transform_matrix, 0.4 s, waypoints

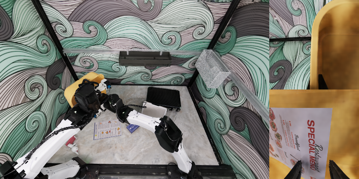R 360 248 280, 50 87 -6, 5 5 100, 46. L 360 265 426, 88 47 -1, -2 1 -100, 6. Camera -76 -2 852, 67 0 -74, 1 -100 1
right matrix: -0.866 0.046 0.498 0.360 0.499 0.047 0.865 0.248 0.016 0.998 -0.064 0.280; gripper: 0.046
left matrix: 0.474 -0.019 0.880 0.360 -0.880 0.012 0.474 0.265 -0.019 -1.000 -0.011 0.426; gripper: 0.006

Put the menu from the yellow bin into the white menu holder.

right matrix: -0.884 0.109 0.455 0.339 0.468 0.212 0.858 0.208 -0.003 0.971 -0.238 0.270; gripper: 0.034
left matrix: 0.473 -0.101 0.875 0.388 -0.878 -0.140 0.459 0.313 0.076 -0.985 -0.155 0.438; gripper: 0.000
